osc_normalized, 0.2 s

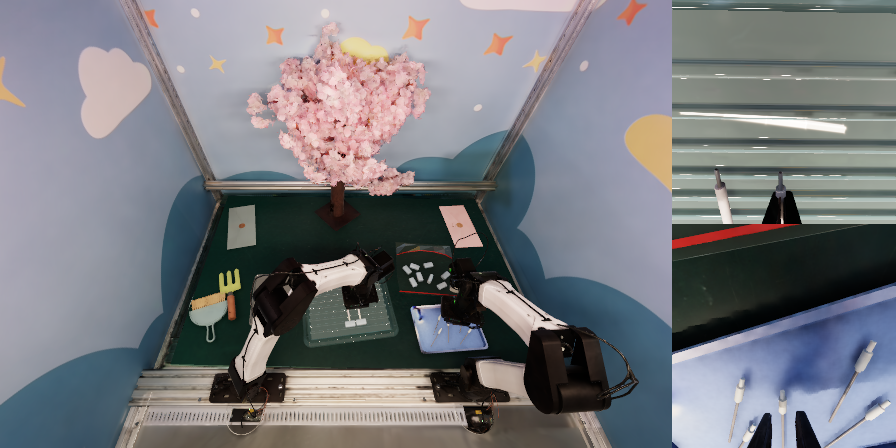R 177 -296 33, -1 -1 -100, -24 -97 1, 17. L 231 -9 22, -2 0 -100, 14 -99 0, 4. Camera -128 66 883, 63 0 -77, 0 -100 0

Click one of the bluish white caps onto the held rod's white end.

[0.000, 0.000, 0.000, 0.000, 0.000, 0.000, 0.64, 0.000, 0.000, 0.000, 0.000, 0.000, 0.000, 0.65]
